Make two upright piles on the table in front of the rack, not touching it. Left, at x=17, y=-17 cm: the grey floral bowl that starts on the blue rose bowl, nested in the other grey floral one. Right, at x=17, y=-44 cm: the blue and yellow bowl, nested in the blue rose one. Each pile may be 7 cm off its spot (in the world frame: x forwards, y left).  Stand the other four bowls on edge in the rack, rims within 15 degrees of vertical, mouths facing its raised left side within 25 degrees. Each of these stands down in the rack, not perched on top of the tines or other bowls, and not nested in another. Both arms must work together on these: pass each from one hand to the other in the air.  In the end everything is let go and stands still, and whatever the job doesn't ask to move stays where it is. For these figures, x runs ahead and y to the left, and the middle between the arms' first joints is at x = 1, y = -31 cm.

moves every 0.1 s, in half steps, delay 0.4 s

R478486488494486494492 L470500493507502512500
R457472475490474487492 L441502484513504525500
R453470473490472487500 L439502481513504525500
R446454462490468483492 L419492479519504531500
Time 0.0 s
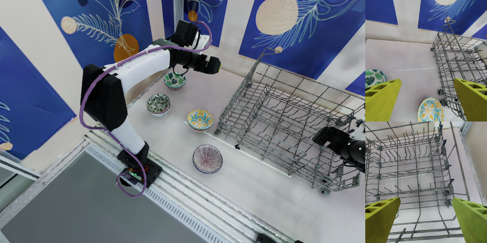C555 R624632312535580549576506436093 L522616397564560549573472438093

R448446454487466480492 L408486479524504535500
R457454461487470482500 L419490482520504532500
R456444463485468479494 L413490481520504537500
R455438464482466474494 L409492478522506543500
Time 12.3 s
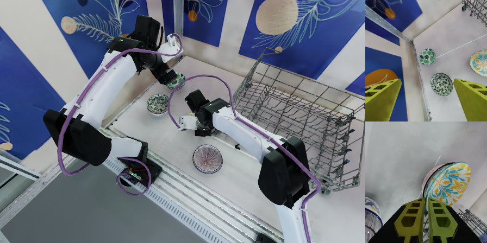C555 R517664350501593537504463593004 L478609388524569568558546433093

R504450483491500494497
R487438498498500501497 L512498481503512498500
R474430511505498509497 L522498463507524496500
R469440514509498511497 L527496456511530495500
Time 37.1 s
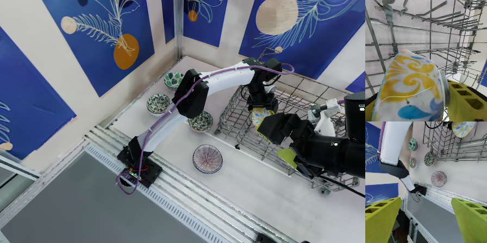C555 R548593296459571557571564471090 L587651360552582477569444454049

L482500494505500511490
L482498494505500511490
L482498494505500511490
L483498496506500510490
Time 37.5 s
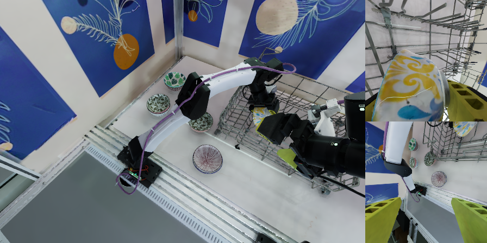C555 R548593296459571557571564471090 L588651361551583477569444454049

L483498496505500509490
L486500497504500507490
L490496499
L492494502
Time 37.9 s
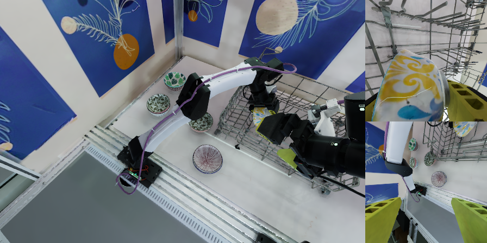C555 R548593296459571557571564471090 L588651361550583477569445453049

L495492503
L496492505
L497492507
L497492507
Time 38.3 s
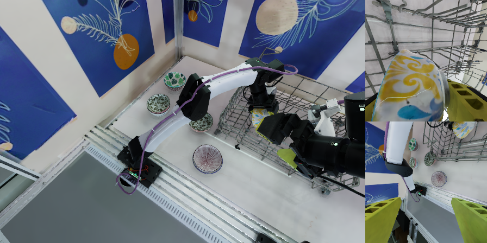C555 R548593296459571557571564471090 L587652359547585477571448452049

L499492506
L499492506
L499492506
L499492506
L501500506506498501490
L502508508510496505490
L505516509516494507490
L506526510519492507490
L505532511522492510490
L502534511525490510490
L508520509530492507490
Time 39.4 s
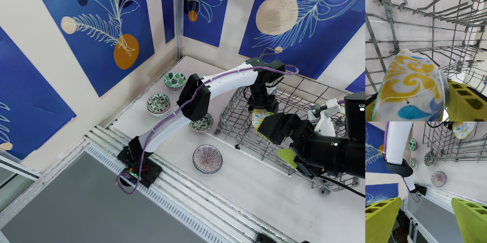C555 R548593296459571557571564471090 L587652359546586480572450451049

L511508507532492506490
L518494506535492504490
L518492506535492504490
L521492508534492502490
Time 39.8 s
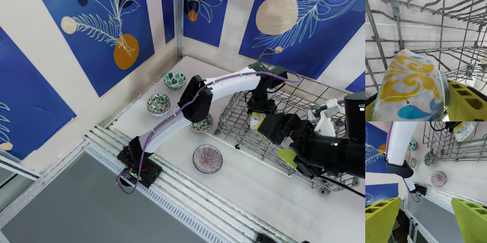C555 R548593296459571557571564471090 L585659359538592489577462449049

L521494508534492502490
L519502505529494501490
L517512501523496503490
L518518498518496503490
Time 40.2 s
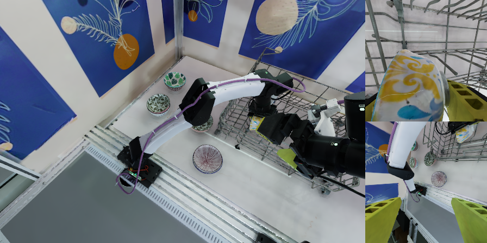C555 R548593296459571557571564471090 L586660359534594504579474445049

L517520497517498501490
L515522498514500501490
L514522501510500501490
L513522499507502500490
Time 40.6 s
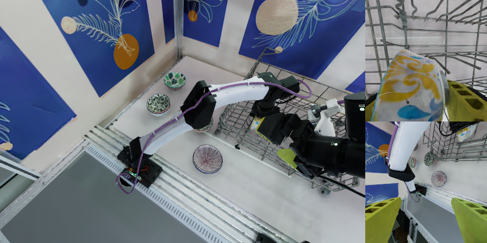C555 R548593296459571557571564471090 L587659359532594514581481444049

L511522495506504501490
L511522495506504501490
L511520498
L509520499
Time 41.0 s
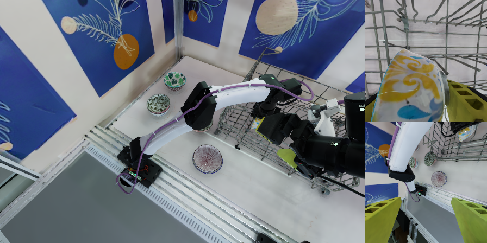C555 R548593296459571557571564471090 L587659359531593518582483445049

L507520500
L504520500
L505520497
L502520496
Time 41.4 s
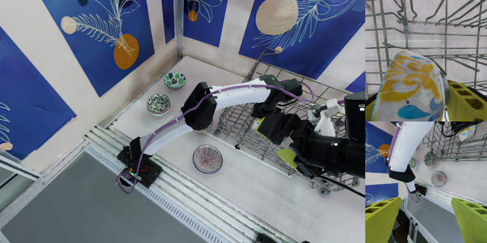C555 R548593296459571557571564471090 L588659359532593520581484444049

L502518496
L501518494
L501518494
L501516494
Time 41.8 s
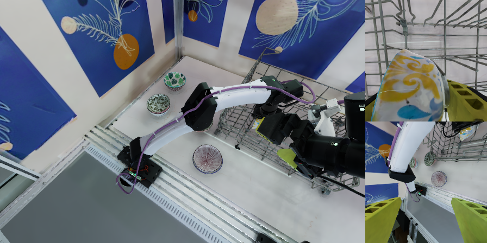C555 R548593296459571557571564471090 L589659359532592521581485443049

L501516494
L501514494
L501514494
L501512494
L501512494
L501512494
L501512494
L501512494
L501512494
L501512494
L501512494
L501512494496500500519
L501512494496500500519
L500512493497500502515
L496490493
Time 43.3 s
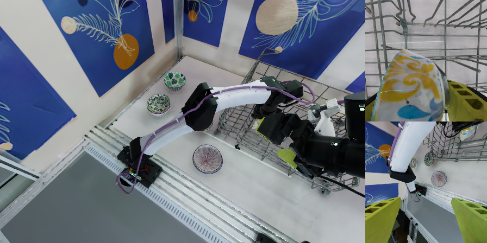C555 R548593296459571557571564471090 L589659359532592521581485443049

L496476493
L497476495
L497478495
L497478495
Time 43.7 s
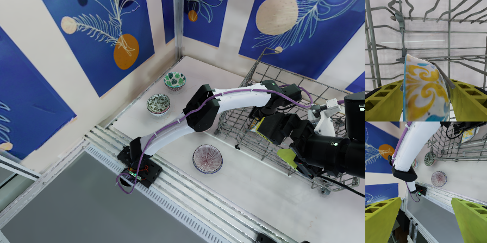C555 R548593296459571557571564471090 L589664359530593521581487443066

L488462491
L480446486
L477426489502498496500
L476404491505496492500
L472378489512498488500
L469362488518498484500
L471380492518498487500
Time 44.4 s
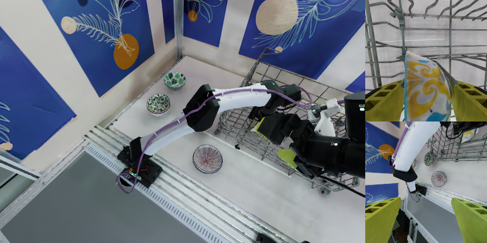C555 R548593296459571557571564471090 L588664359529594520581487443066

L472382496521500485500
L471388502524504485500
L471402506523504488500
L476386515526508482500
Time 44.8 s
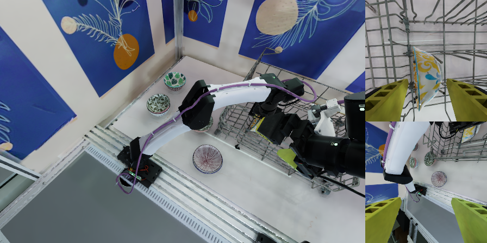C555 R548593296459571557571564471090 L585651356533592521580485441067

L475376525527510479500
L468372529529512478500
L479392527525508480500
L475392532525508480494
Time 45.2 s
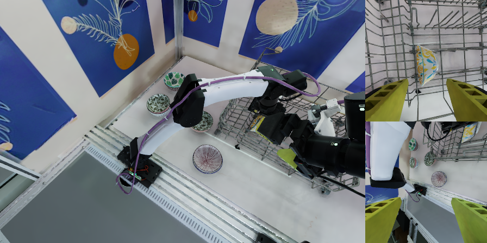C555 R548593296459571557571564471090 L581641354536590525578486438067

L467394539526510482494
L458390542526512482500
L445384548526514484495
L439384549527516486495
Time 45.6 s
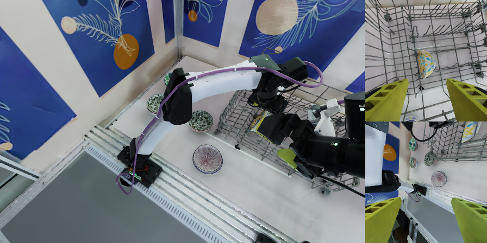C555 R548593296459571557571564471090 L578629354543586527572486432065

L432396546523518491500
L421426544519520500500
L414450543514520508500
L406468541511520514500
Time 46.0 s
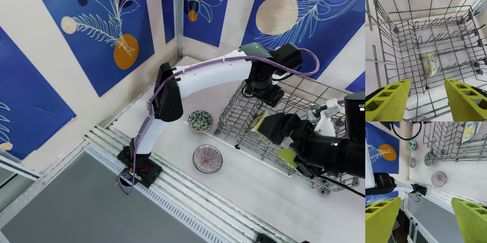C555 R548593296459571557571564471090 L571618360548582532567490426057

L430474527509516511500
L429482525508516514500
L424490525507516515500
L411496535507516519500
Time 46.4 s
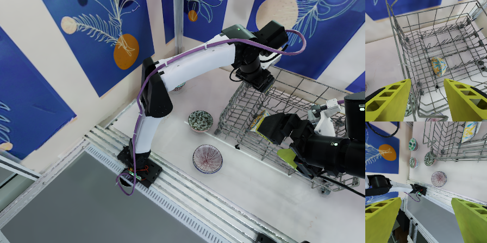C555 R548593296459571557571564471090 L561611369548581534562497421057

L424488530506510513500
L427486526508512514500
L426490524508514516500
L413494534507516519500
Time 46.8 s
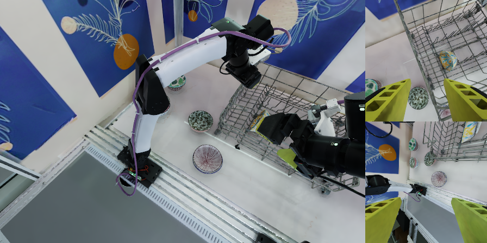C555 R548593296459571557571564471090 L551613375541585533557504418057

L428490528507512515500
L427492526507512515500
L426494524506514517500
L415498533508514521500
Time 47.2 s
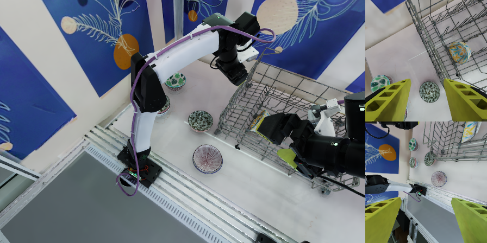C555 R548593296459571557571564471090 L542615381534588533553511416057

L427492526507510515500
L427496526508512516500
L426496529510514520500
L414498539509514523500
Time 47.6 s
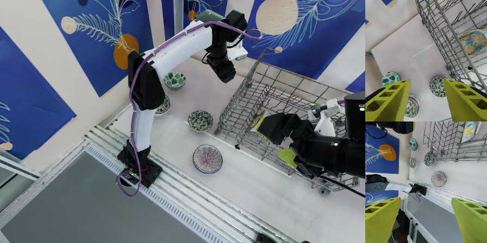C555 R548593296459571557571564471090 L532618388527591532548517414057

L427492531509510518500
L429498534510510520500
L428502539514512522500
L417508553514512527500
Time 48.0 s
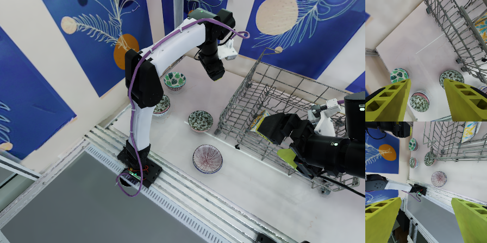C555 R548593296459571557571564471090 L524620394521592532541521411057

L431504545514508522500
L435508547516508518494
L438524548514508519494
L428532556515506521500
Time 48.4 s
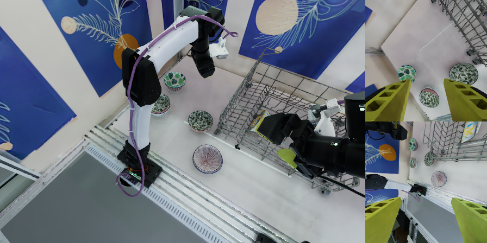C555 R548593296459571557571564471090 L514622400515593532535526410057

L428530558520508521493
L433534555521510520493
L438534548520512518500
L452510541522510512500
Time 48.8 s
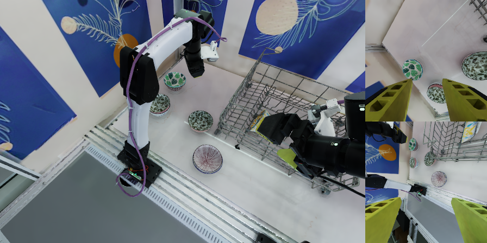C555 R548593296459571557571564471090 L505628405507594532528529409052

L459498537522510510493
L465492531521508508493
L462496523519506507500
L461494521519504507500
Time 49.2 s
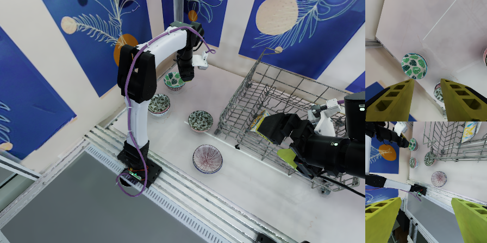C555 R548593296459571557571564471090 L496640410499595531521531407045

L466488521519502507500
L472482519518502506500
L474478518517502504500
L473482517517500504500
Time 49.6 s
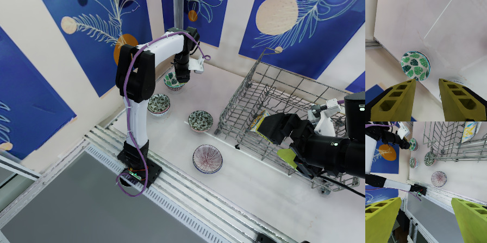C555 R548593296459571557571564471090 L493645412497594533515533407039

L471484513515500505500
L472484512515500505500
L475478513517500504500
L477472512515498502500
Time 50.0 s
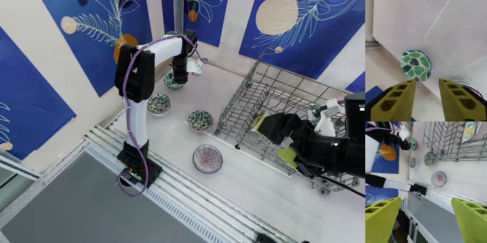C555 R548593296459571557571564471090 L491648414496594534512534407039

L481468511515498502500
L481466511515496502500
L483466510515496502500
L483466510514496501500
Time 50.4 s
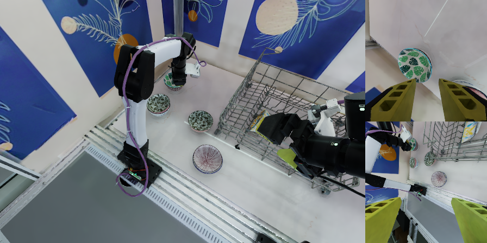C555 R548593296459571557571564471090 L490650414495594534510534407039

L484470508513498502500
L489482505508498502500
L495496503
L500506500
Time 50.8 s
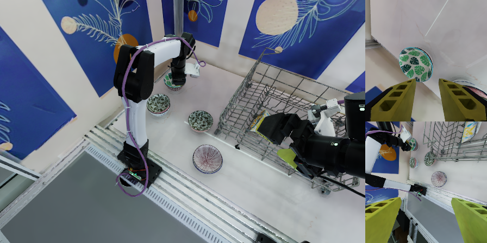C555 R548593296459571557571564471090 L489648414495593537511537408039

L502508499
L502508499
L502508499
L502506499
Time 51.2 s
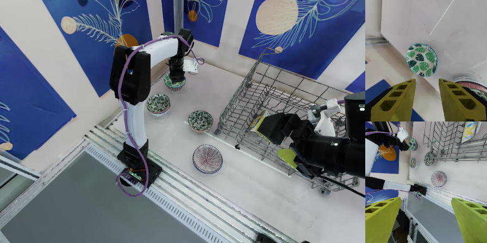C555 R548593296459571557571564471090 L487645415494591541512542410039

L502506499
L502506499
L503506501
L502506499
L499528503501500502500
L497548507505500504500
L495564503503500505500
L495556508506500506500
L501534513508500502500
L504530514507502500500
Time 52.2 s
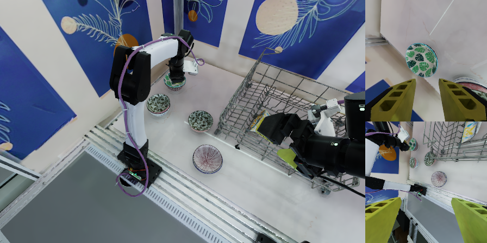C555 R548593296459571557571564471090 L487649415493591540511541409039

L506528513
L505530509
L504530507
L502530508499500503500
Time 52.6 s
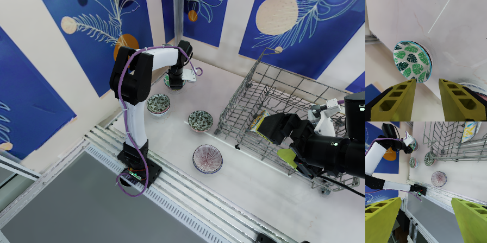C555 R548593296459571557571564471090 L485656414491591542511542410039

L501528506
L500528507
L498528504497500502500
L498524504
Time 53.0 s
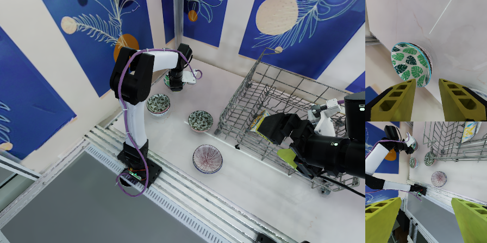C555 R548593296459571557571564471090 L486659415492590543510543411039

L498520504
L497516502
L497514502
L497514499
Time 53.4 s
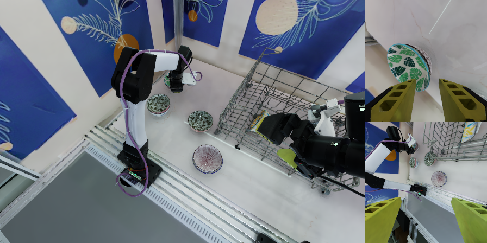C555 R548593296459571557571564471090 L486662415492590542510543410039

L497514499
L497512499
L497508499
hold
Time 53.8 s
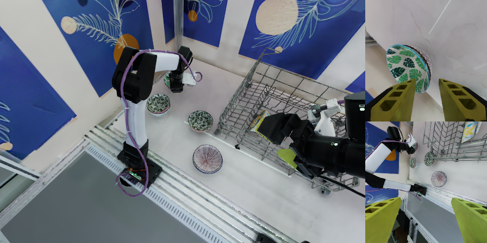C555 R548593296459571557571564471090 L486662416492590543510543410039

hold
hold
hold
hold
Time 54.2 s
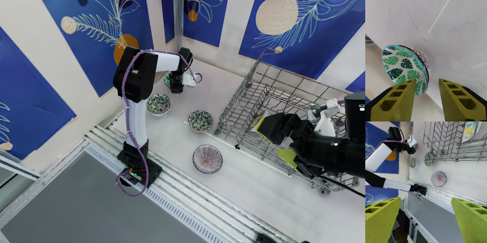C555 R548593296459571557571564471090 L486664415491591541510542410039

L499498503500500500471
L498498504498500501471
L499498503500500500485
hold
L502496503500500500490
L502496503500500500490
